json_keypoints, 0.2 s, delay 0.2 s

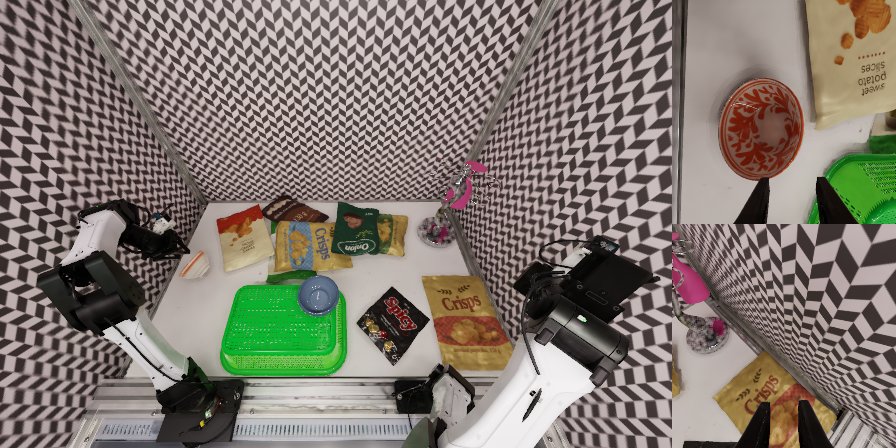R 171 -483 345, 56 -58 -59, -72 -70 0, 18. L 374 460 139, 20 -29 -93, 24 -91 34, 33. Camera -45 -55 793, 64 1 -77, 0 -100 -1
{"right": {"points": [103.0, -413.1, 415.6, 184.3, -469.5, 345.2, 157.0, -496.1, 345.2]}, "left": {"points": [349.2, 495.7, 251.0, 379.8, 436.4, 147.9, 367.4, 484.3, 130.1]}}

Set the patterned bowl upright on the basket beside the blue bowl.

{"right": {"points": [103.1, -413.0, 415.8, 184.7, -469.2, 345.4, 156.9, -496.2, 345.4]}, "left": {"points": [357.4, 494.1, 246.8, 388.6, 430.0, 146.5, 378.2, 480.2, 126.3]}}
